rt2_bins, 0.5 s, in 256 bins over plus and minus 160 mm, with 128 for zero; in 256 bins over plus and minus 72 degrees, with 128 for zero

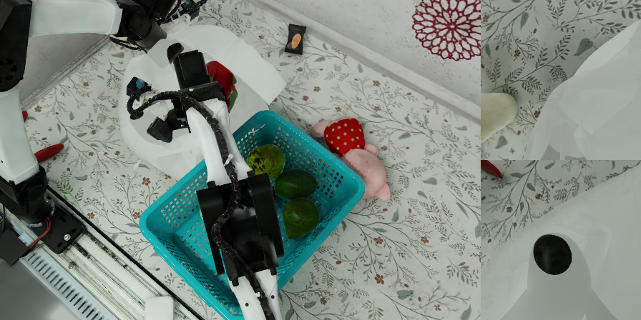R 281 230 49, -20 63 -75, 96 26 -4, 49. L 445 351 65, 46 19 -87, -12 -96 -27, 3. Camera 7 -204 795, 38 30 -88, 62 -79 0

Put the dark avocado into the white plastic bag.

0 128 133 122 129 128 128 166 128 128 128 128 128 128 255
